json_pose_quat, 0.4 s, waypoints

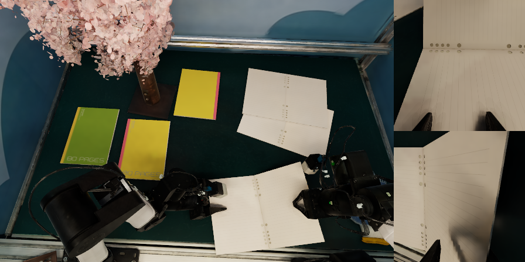R 165 -227 87, 17 28 -94, 21 -95 -24, 41. L 180 -11 14, 15 -88 -45, -99 -17 0, 55. Camera 5 54 781, 46 2 -89, 5 -100 1
{"right": {"position": [0.165, -0.227, 0.087], "rotation": [0.134, -0.982, -0.092, -0.100], "gripper": 0.041}, "left": {"position": [0.180, -0.011, 0.014], "rotation": [0.338, 0.650, -0.549, 0.402], "gripper": 0.055}}

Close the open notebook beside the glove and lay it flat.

{"right": {"position": [0.175, -0.201, 0.118], "rotation": [0.070, -0.980, -0.062, -0.175], "gripper": 0.034}, "left": {"position": [0.167, 0.004, -0.008], "rotation": [0.331, 0.676, -0.553, 0.358]}}
